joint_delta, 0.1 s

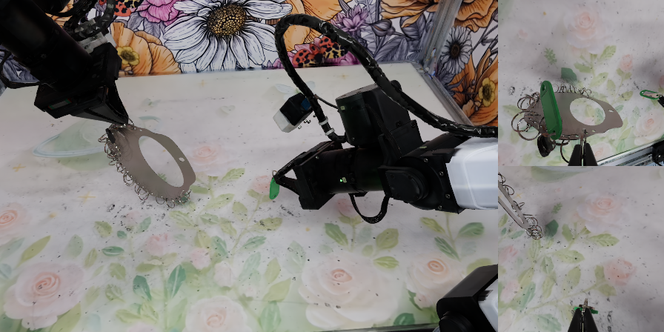R joints 29 64 24 1 -19 -1, 245 -106 101, 49 64 -59, 70 -69 -18, 2. L joints -27 85 83 -66 11 -29, 277 124 212, 23 -33 -91, -5 -94 33, 3. Camera -137 -39 512, 71 -3 -71, -6 -100 -2

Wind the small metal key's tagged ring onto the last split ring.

R500500502497502499498 L504447471513496649497
